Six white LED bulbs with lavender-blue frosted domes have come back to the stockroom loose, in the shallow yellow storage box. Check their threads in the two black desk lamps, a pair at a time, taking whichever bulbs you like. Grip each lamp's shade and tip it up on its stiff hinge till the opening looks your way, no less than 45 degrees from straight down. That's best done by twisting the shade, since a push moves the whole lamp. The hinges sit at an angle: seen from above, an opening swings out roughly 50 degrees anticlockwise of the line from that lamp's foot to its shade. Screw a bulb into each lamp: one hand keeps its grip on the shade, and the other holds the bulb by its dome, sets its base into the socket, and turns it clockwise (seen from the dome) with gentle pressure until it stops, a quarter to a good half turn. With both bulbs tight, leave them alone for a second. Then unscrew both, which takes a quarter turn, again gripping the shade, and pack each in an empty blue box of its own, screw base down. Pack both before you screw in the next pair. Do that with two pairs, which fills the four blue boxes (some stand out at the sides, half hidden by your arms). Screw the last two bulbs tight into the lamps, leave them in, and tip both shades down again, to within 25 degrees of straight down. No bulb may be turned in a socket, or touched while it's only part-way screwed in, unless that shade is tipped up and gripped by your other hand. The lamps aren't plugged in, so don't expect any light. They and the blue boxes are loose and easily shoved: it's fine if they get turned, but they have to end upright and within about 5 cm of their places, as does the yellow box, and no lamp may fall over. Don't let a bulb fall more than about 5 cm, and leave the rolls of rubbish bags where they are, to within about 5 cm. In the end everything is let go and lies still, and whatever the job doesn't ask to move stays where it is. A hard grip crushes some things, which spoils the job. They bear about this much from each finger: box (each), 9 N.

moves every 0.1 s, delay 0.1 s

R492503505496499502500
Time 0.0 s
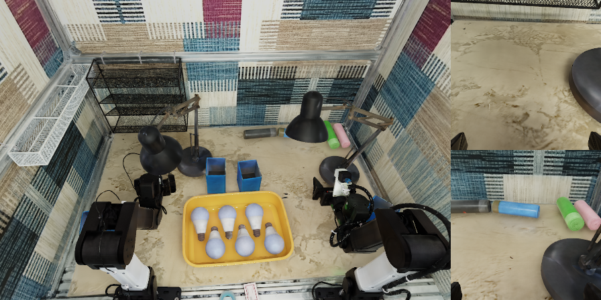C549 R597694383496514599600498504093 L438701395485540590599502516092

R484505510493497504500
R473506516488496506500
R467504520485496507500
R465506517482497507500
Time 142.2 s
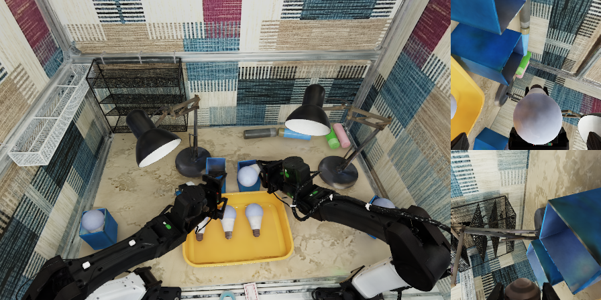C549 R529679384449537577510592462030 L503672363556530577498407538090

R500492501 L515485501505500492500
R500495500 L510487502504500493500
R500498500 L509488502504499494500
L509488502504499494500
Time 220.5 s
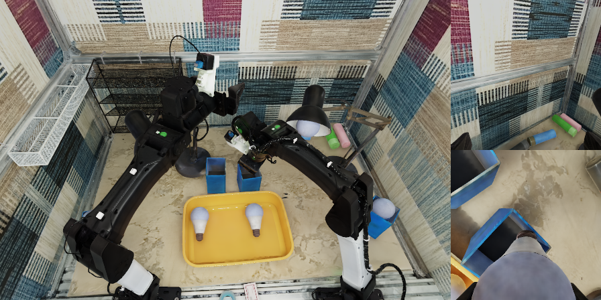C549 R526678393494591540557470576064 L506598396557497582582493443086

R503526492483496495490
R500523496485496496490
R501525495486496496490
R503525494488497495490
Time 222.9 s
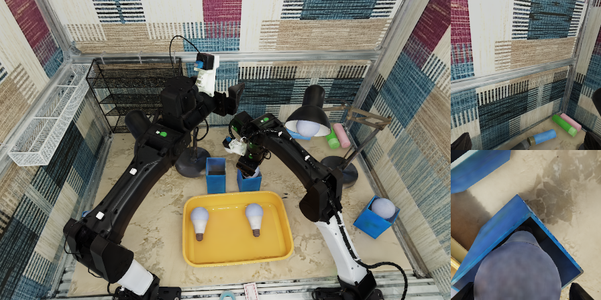C549 R527689392498598518554485583071 L506598396557497582582493443086

R500493496505500501500
R502481492511500502500
R500461492520500504500
R500448486520502507500
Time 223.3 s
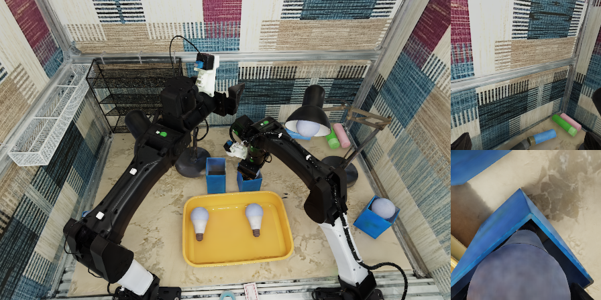C549 R529690389500598519553484584071 L506598396557497582582493443086

R500441487520505510500
R501446490516507511500
R507453487511510511500
R508458484506511511500
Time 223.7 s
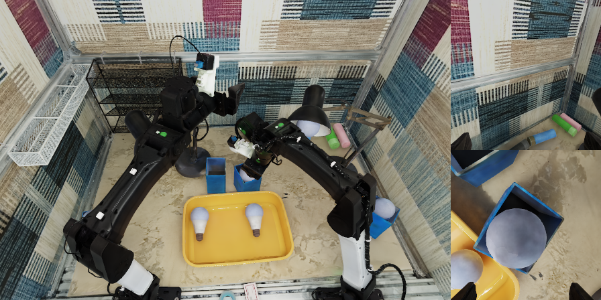C549 R529674383491594533557477579071 L506598396557497582582493443086

R509458479504511512500
R507468482502509510500
R509467478501508511500
R510466475500509512500
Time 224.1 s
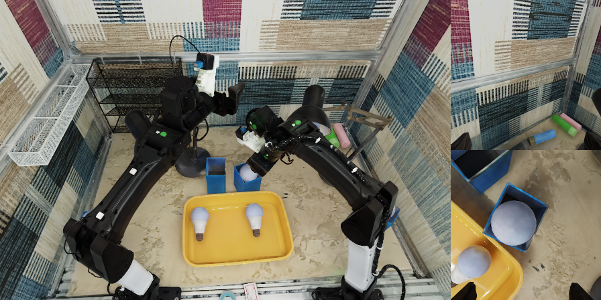C549 R532665380486592538564479574071 L506597396557497582582493443086

R512463472500510513500
R510469478500508511500
R512468478500509512500
R514468478500510513500
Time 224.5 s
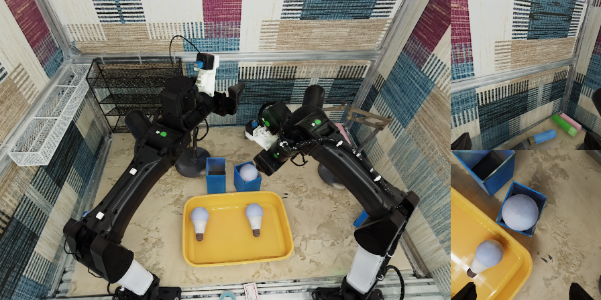C549 R535655373479590539571487569071 L506597396557497582582493443086

R517463476500511515500
R523458477501513517509 L508498499504500500500
R527457480501516518509 L517496497508501500500
R523465485501514516505 L519495496509501500500
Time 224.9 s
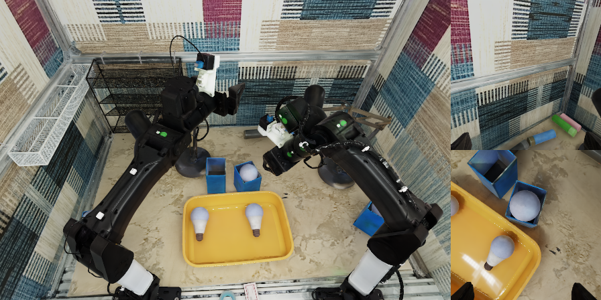C549 R542645366471586541580497561079 L508596395558495581581494442086

R523466489502515516500 L528498497514500500500
R525465491503517517500 L534502498518499499500
R521470494503514515500 L530504500516498500500
R524466495504515516500 L529504499517497498500
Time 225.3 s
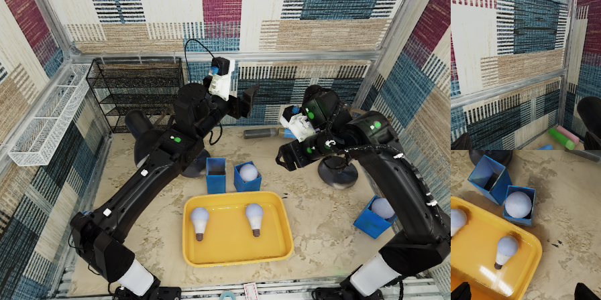C549 R550637364468582547588508548079 L520597392561484578579502438086

R526464496505517517500 L528499496520495496500
R520470497505514514500 L519496495517496496500
R522467497507515515500 L523499490518496495500
R524464499508516517500 L523501488519494494500
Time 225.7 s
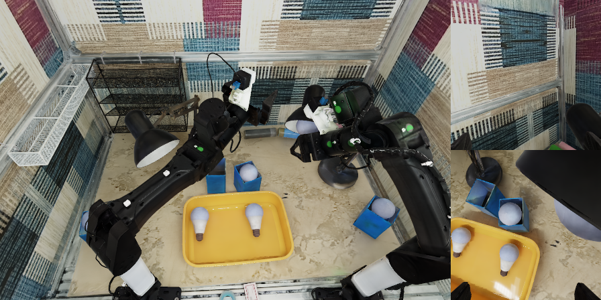C549 R557631363466577553592517535079 L529597390560471575579509440086

R519470501507513514500 L516501490515494494500
R521465506510514515500 L520507486515495494500
R520462510512514516500 L519508483515494492500
R516466510511512514500 L512506486513494493500
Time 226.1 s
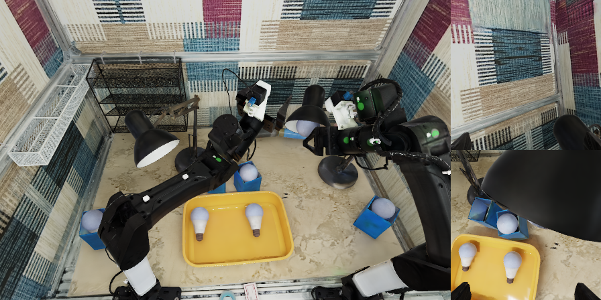C549 R566625364466572561594527521079 L536598385555457572582512445086

R515464518513511515500 L513510483511494493500
R513463525514511516500 L510510482510494493500
R512465527514510515500 L508509483509494493500
R510468535513509515500 L510515482507495494500
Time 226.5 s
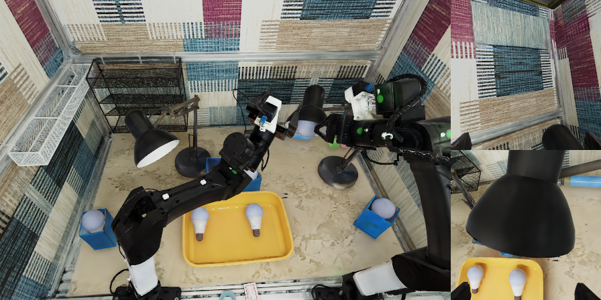C549 R572619370467564570593536510079 L542600379549445568585512448086

R507472542512506515500 L509519483506494495500
R508476549512506516500 L509522483505494495500
R505480549511504516500 L512529481504493495500
R502481547511503515500 L514536481503491496500
